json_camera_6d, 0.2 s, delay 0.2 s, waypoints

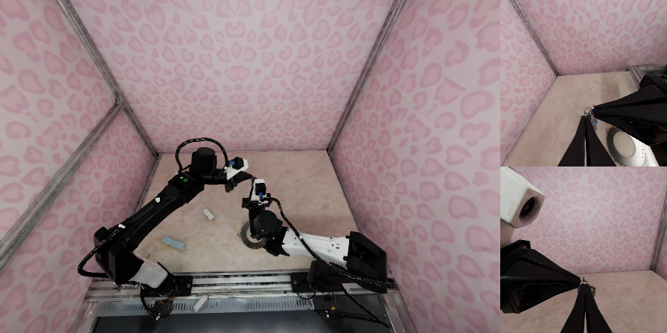R 17 58 681, -7 -85 52, 99 0 12, 2. L -6 39 693, 92 3 39, 17 87 -46, 1. Camera 888, -1 -63 -77
{"right": {"position": [0.017, 0.058, 0.681], "rotation": [0.102, -0.525, -0.845, 0.993, -0.002, 0.121], "gripper": 0.002}, "left": {"position": [-0.006, 0.039, 0.693], "rotation": [0.348, -0.487, -0.801, 0.167, 0.873, -0.458], "gripper": 0.001}}

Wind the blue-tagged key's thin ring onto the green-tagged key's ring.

{"right": {"position": [0.018, 0.061, 0.684], "rotation": [0.097, -0.529, -0.843, 0.994, 0.002, 0.113], "gripper": 0.000}, "left": {"position": [-0.005, 0.039, 0.691], "rotation": [0.341, -0.482, -0.807, 0.168, 0.876, -0.452], "gripper": 0.000}}
